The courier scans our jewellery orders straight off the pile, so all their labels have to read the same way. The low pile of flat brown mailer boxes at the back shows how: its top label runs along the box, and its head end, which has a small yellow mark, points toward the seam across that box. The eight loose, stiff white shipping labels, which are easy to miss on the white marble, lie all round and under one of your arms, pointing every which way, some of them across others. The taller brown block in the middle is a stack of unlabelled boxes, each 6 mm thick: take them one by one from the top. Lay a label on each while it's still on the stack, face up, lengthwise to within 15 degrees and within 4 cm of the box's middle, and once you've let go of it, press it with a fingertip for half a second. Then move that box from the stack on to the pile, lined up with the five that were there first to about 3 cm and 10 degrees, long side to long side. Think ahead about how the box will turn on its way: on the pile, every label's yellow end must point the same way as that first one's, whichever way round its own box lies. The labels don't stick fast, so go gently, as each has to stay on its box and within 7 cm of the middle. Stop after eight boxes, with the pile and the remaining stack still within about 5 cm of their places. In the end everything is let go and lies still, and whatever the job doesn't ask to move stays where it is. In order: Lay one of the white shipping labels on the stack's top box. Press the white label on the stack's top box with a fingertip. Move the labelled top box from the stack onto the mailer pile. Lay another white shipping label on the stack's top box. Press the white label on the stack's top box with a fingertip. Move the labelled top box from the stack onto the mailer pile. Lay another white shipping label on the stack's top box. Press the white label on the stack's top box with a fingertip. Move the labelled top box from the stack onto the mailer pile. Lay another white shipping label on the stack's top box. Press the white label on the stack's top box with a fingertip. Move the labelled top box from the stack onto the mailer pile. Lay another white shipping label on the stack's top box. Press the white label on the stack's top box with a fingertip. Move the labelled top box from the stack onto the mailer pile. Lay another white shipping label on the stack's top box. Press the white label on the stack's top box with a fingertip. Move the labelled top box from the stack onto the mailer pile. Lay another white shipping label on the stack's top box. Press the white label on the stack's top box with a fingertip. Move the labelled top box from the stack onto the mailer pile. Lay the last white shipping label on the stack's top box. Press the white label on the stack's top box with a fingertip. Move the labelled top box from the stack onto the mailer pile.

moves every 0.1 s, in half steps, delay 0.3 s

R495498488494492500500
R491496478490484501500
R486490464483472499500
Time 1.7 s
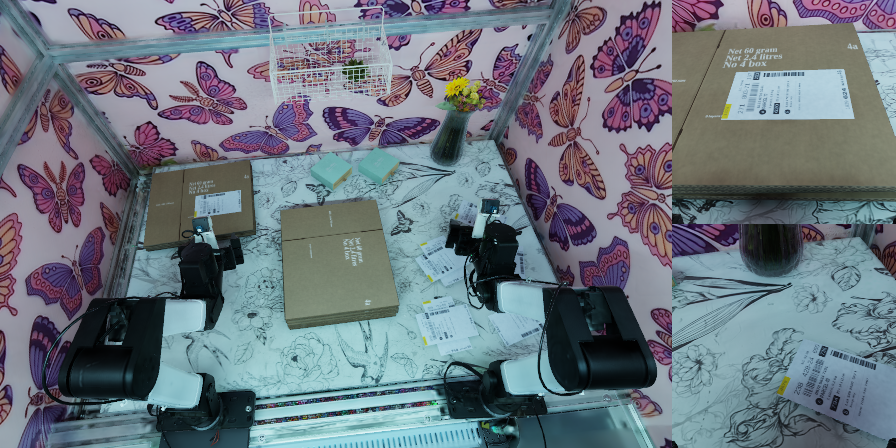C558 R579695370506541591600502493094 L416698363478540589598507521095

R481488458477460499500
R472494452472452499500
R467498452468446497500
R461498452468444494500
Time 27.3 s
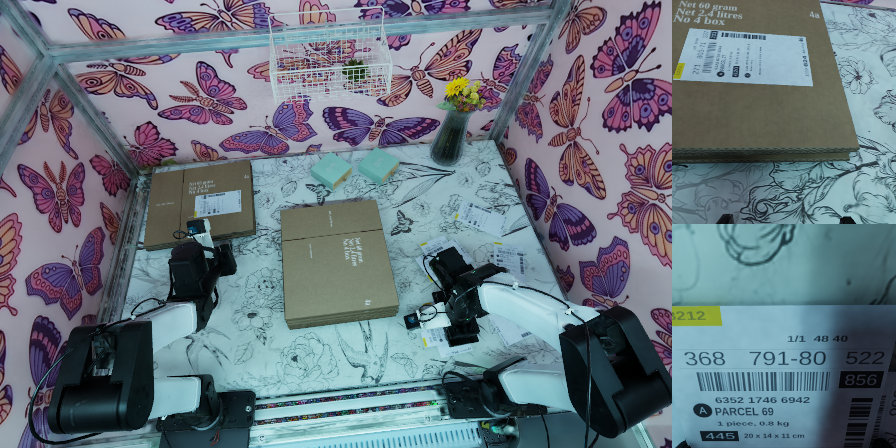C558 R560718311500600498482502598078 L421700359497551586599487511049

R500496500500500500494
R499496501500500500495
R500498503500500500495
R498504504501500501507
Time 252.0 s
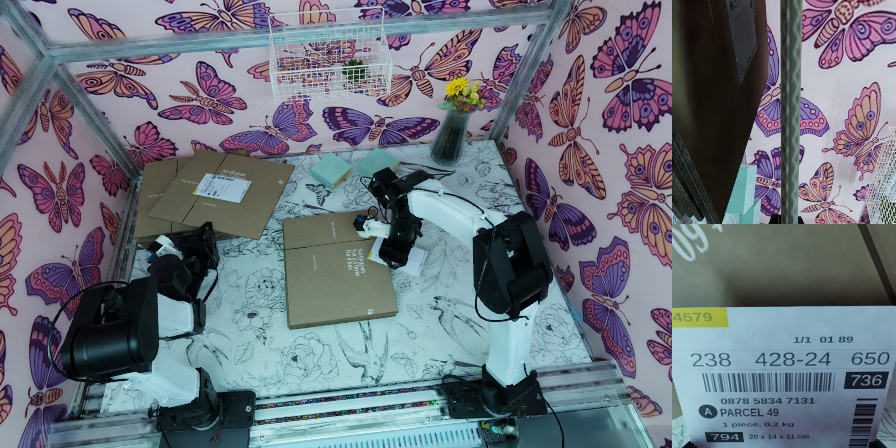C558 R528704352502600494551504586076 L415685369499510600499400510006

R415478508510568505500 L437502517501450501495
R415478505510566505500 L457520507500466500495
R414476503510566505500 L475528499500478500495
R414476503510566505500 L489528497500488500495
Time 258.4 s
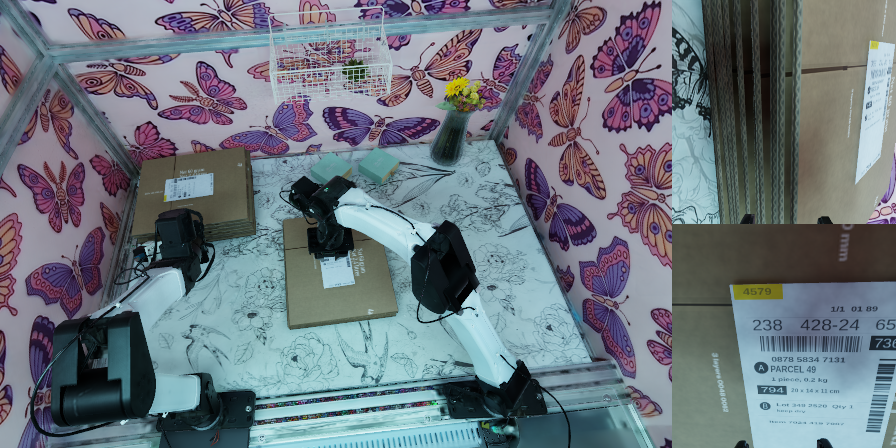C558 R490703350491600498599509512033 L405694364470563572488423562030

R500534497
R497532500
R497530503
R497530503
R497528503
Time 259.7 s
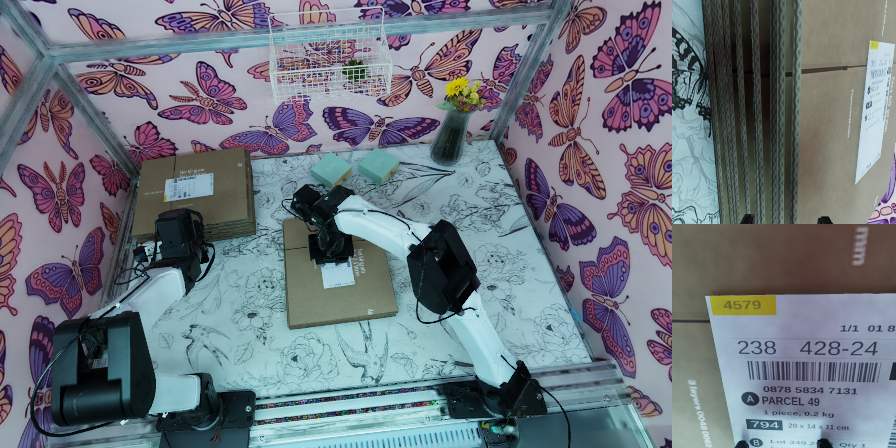C558 R490709349491600498599509512033 L405694364470562572488422562030

R499538501
R499538501
R499538501
R499536501
R499536501
R499536501
R499536501
R499536501
R499536501
R500500500
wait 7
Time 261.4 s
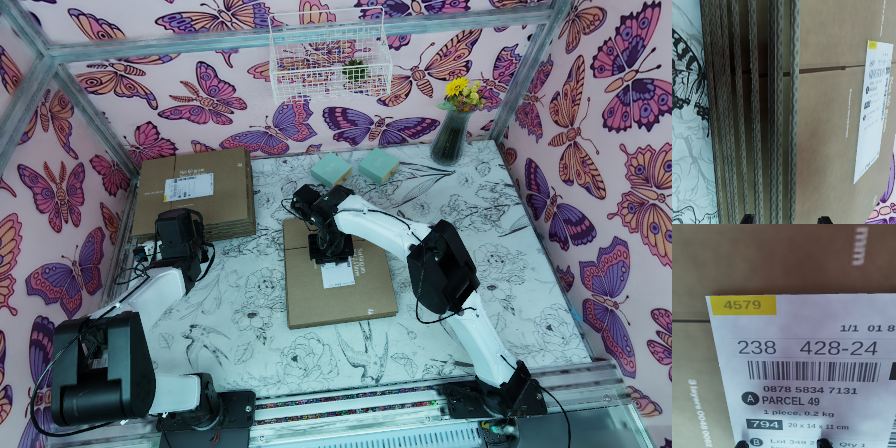C558 R490709349491600498599509512033 L405694364470562572488422562030

R500488500 L509504498503508497518
R500474500 L519506494504516496518
R501458501501500501467 L535512484507530493510
R504444502501500501467 L546520474509542492500
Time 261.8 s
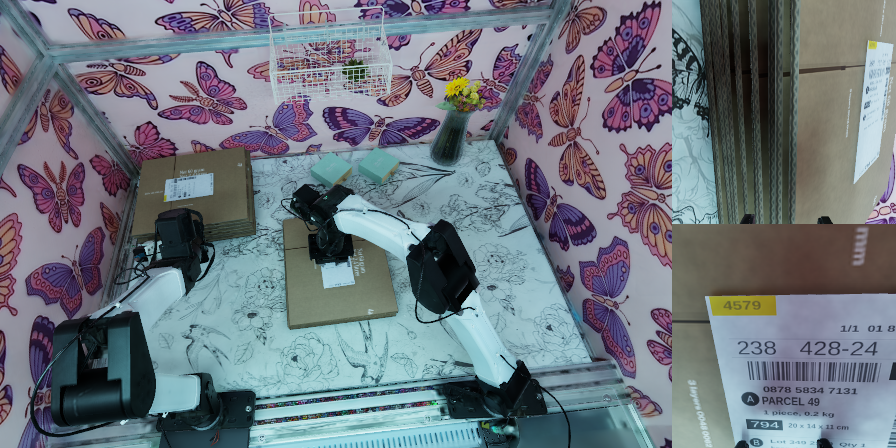C558 R490709349492600498599509512033 L405694365472562573488422561043

R528446501503500500488 L554524473512548492500
R549450504 L553520475516552491500
R571462506 L559516478516554491500
R579456512504500502500 L562512479519556491500
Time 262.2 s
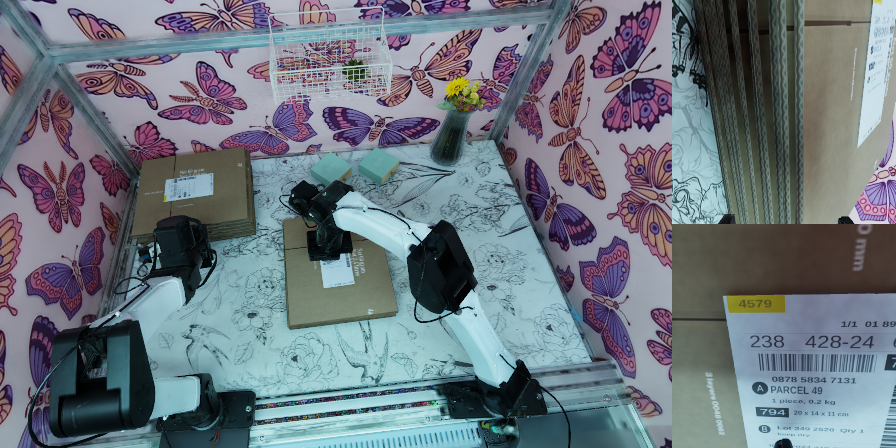C558 R490706349492600498599508512000 L412696361489559580495419559048

R578452520507498505500 L565506479520556490500
R571454521510496507500 L565508476520556490500
R567460520510496507500 L566510475520558490500
R569464519511494506500 L566514475519558491500
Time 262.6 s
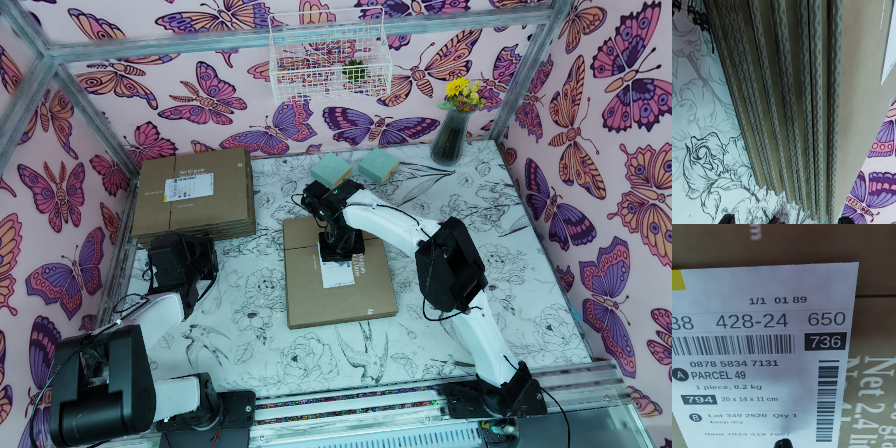C558 R500706349496600494599505510000 L419699359509554584503416554048

R568466521511494506500 L568518470517558489500
R568466521511494506500 L568516468517558489500
R568466521513496505500 L567516466520558490500
R570468520513496505500 L565514465520556490500
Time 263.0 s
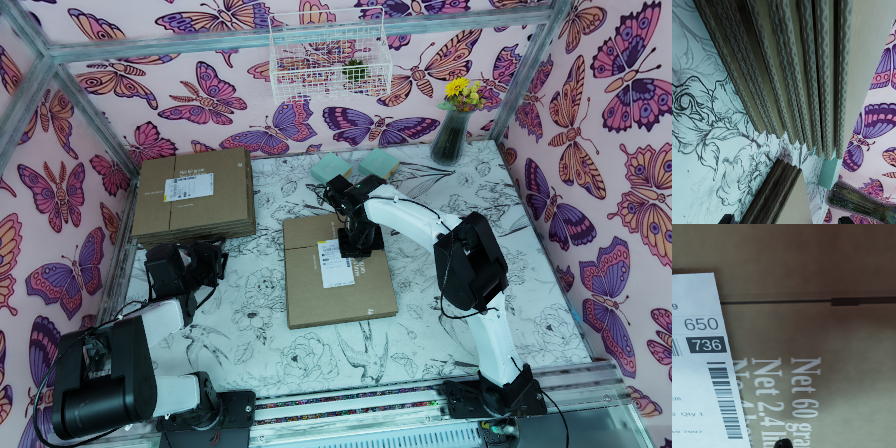C558 R512706351496600494599505510000 L429700356537545581511411544048

R571470519511494503500 L565514462520556490500
R573474520511494503500 L564510460522556488500
R560490518511494503500 L563510459522556488500
R546504515513494502500 L561510457520556487500
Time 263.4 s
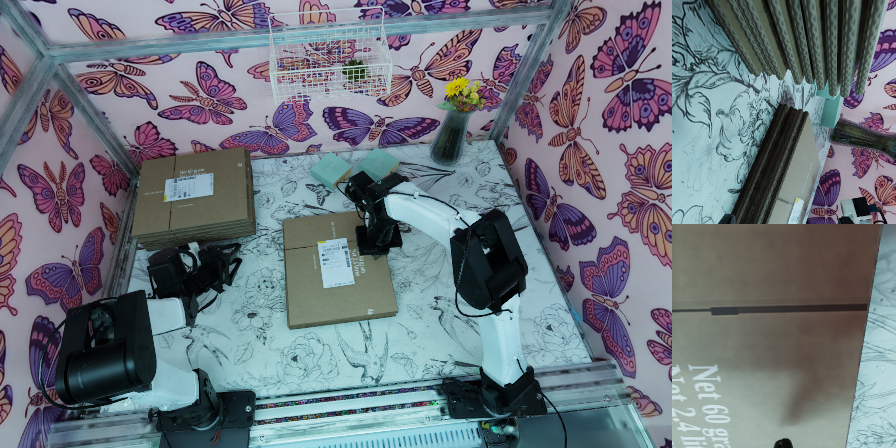C558 R521707353495600494599505510000 L437703353557537573515408535048

R522510512513494502500 L561506460523558487500
R505508512514494503500 L562502464523558487500
R499494514514496503500 L563502462523556487500
R501488510511496503500 L560504459520552487500
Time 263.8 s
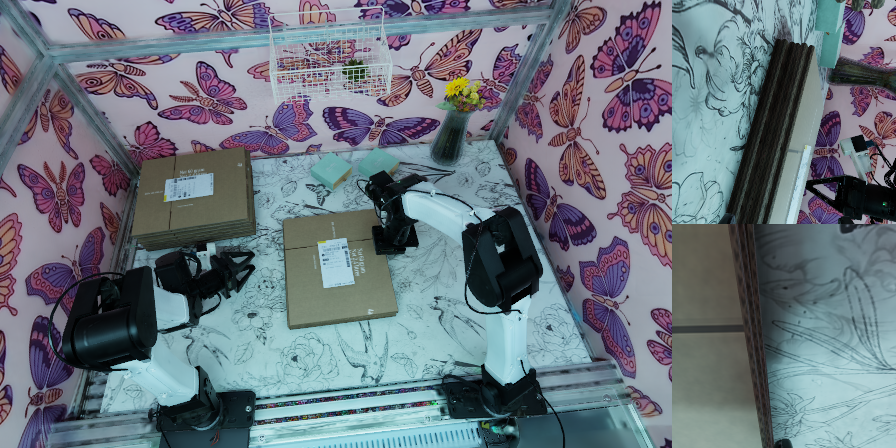C558 R529711353496600493599505510000 L445705349575529559517405525048

R504482507510496502500 L549508458513544488500
R506482503507496502500 L538508462508536488500
R507482502506498500500 L534508463503528489500
R508482500506498500500 L531512463499524490500
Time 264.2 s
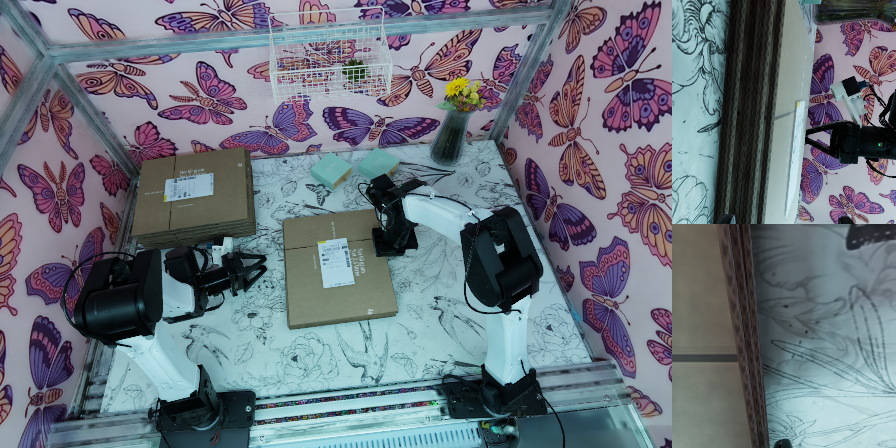C558 R528713355494600496599506511000 L454705347589519541517402508048

R507480502506498500500 L528512466496520490500
R504480502506498500500 L525510474496514493500
R503482506 L524508478493510493500
R503490503 L523506481495508494500
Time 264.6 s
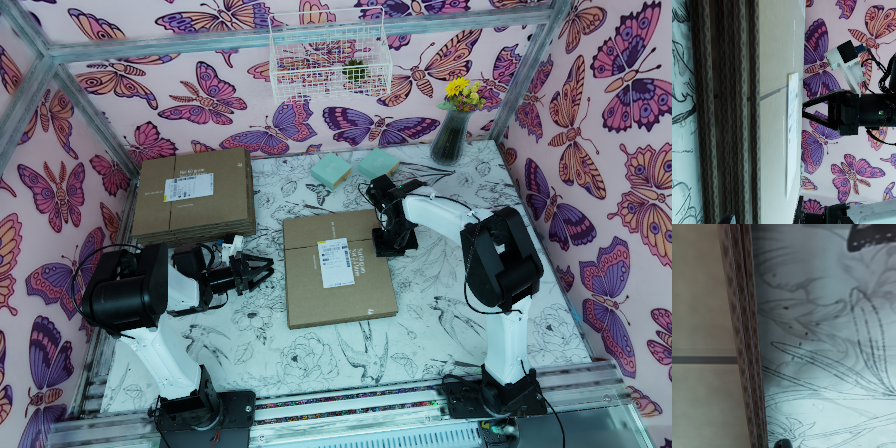C558 R529713354495600496599506512000 L458706345593516533516401503048

L518508481493504493500
L511510482492504494500
L506512480490502495500
L502510482492502497500
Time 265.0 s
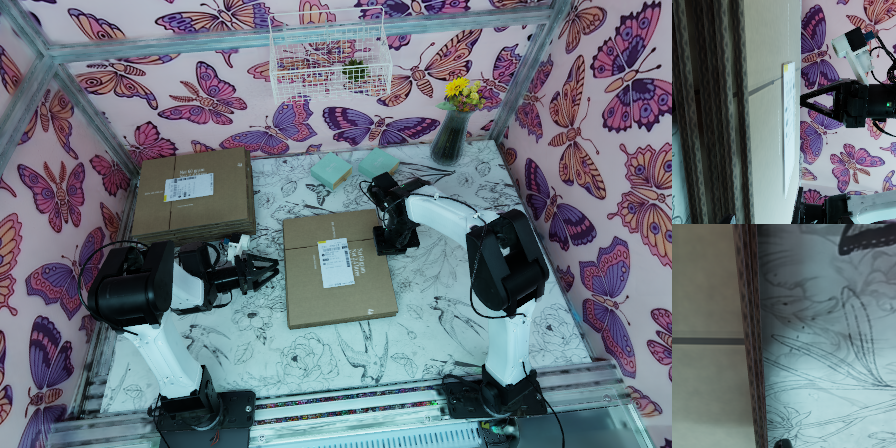C558 R529710355494600499599506513000 L461705345594515530515401501048

L502510482493502495500
L504510480493502495500
L504510483493502495500
L502506487494502497500
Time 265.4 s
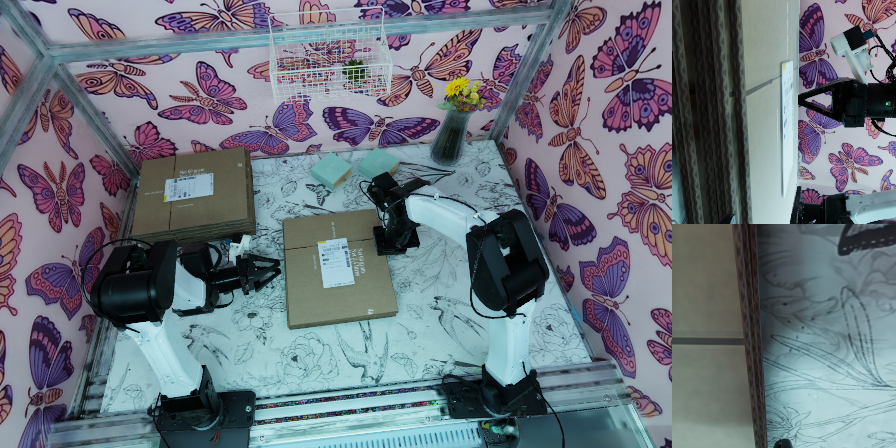C558 R529710355494600499599506513000 L461706344594514530514401502048

L502500493
L502498496
L502500496
hold
